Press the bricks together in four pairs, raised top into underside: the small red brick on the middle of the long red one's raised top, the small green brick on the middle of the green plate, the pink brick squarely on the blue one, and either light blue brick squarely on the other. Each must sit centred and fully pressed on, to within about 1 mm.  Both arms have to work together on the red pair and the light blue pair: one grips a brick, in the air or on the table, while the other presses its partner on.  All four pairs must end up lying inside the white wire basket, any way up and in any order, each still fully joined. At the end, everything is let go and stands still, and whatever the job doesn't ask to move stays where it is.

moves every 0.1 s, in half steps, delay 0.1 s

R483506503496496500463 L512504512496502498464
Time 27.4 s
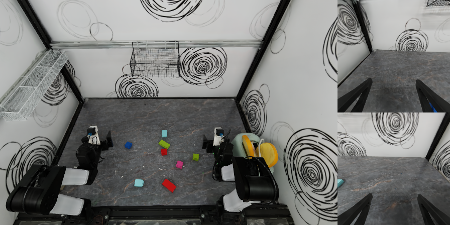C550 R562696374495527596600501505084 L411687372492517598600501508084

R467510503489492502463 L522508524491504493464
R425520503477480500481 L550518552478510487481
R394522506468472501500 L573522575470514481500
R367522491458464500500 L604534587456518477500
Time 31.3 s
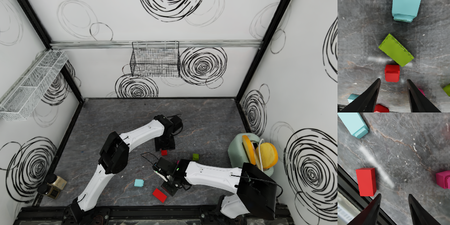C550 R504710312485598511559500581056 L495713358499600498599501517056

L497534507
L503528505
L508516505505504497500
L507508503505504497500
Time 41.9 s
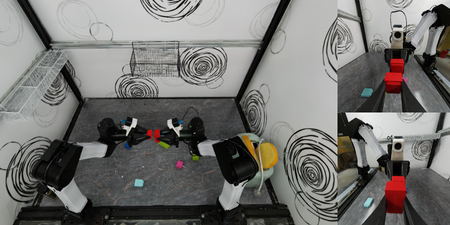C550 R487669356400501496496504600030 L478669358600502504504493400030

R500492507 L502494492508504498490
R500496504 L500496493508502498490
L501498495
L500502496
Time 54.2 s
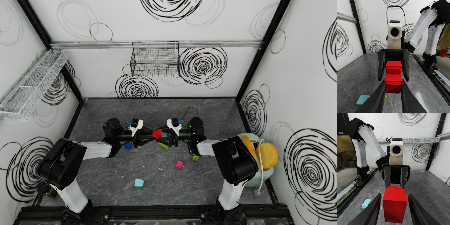C550 R486668356400500496496502600056 L484668357600501502502497400031

R510502501 L487498501
R519502500 L484500500
R537502499 L472494515498496501490
R550502493 L464486529497490499490
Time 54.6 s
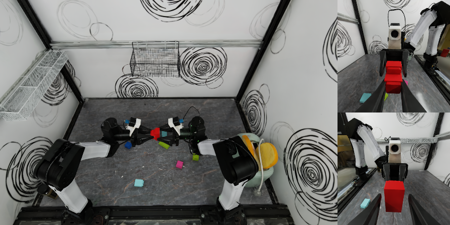C550 R490668359400500499499502600056 L481668358600501504504496400031

R548502487 L453468561494476501490
R539500479500492500500 L449454589489464502490
R520496474500490500500 L442434617486452504490
R510496473502492499500 L434424635484442505490
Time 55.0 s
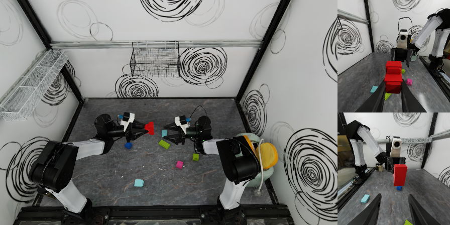C550 R496669360400500499499502600056 L472660371598503521521494402031

R489500481496494498500 L421426636480434505490
R473504490490498495500 L409432632476430507490
R436518506477502486500 L396436618474428507490
R401528518469506479500 L385434608472426508490
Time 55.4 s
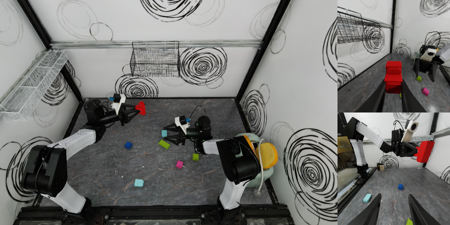C550 R493670360400502499499508600056 L460649388588507548548489413031

R372552516461512465500 L371434589472426508490
R365588511451516450500 L362432573472424508490
R372622488448518433500 L353432551473424509490
R383638468453518421500 L348434535473424509490
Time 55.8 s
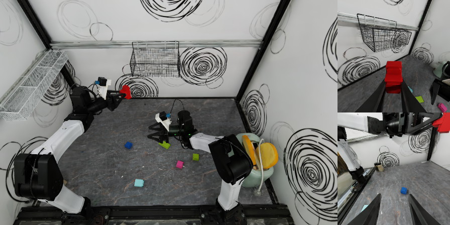C550 R469674362402518500505524597056 L440637400564517575577484438031

R409646433462512409500 L345436509473424509490
R429648409470506399500 L343438491473424509490
R467642382481498388500 L347442466473426509490
R496634365492490381500 L349442451475426508490
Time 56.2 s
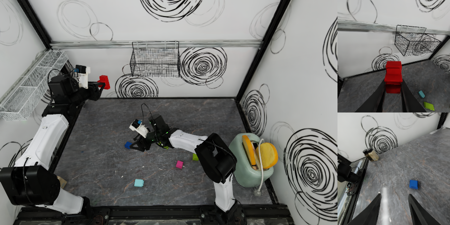C550 R451691351418557497520533592056 L416625400532528591595485472031

R537614352501480378500 L355448429475428508490
R567596350509472375500 L360450414475428508490
R595572366516468383500 L370456396473430509490
R609554379520464390500 L377458385474432511490
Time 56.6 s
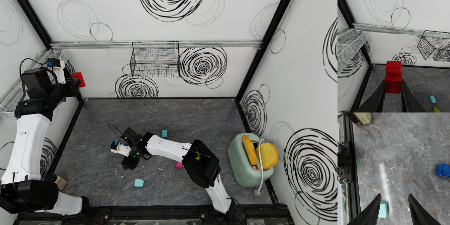C550 R449703329459591494521516596056 L395614388498538592599489506031

R610550411516470411500 L393466380476436510490
R596546438513474429500 L406474382477442509490
R574542467506484452500 L430486407481454507490
R549536485503490470500 L448492429484464505490
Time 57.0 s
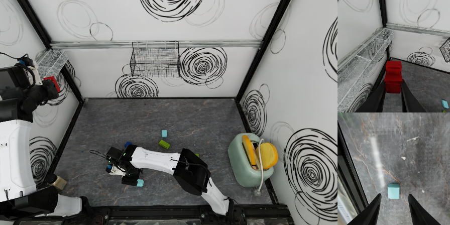C550 R460710317494600499511502599056 L381607370471546584594497534031

R530520491500494484500 L467498461489476502490
R522514489498494489500 L479500480496484500490
R521512488497494490500 L485498495500490500490
R520512486497494490500 L488494500502492499490
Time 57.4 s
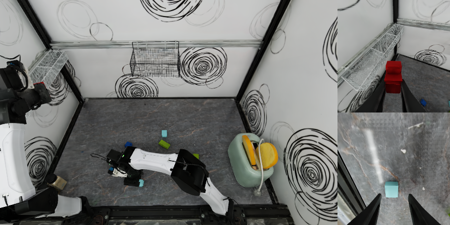C550 R461710318496600501511499599056 L379608365465550579591500540031

R520512486494496490500 L489492502503494501490
R520512486494496490500 L489492502503494501490
R520512486495496491500 L490490503504494500490
R514510489496496493500 L493490504
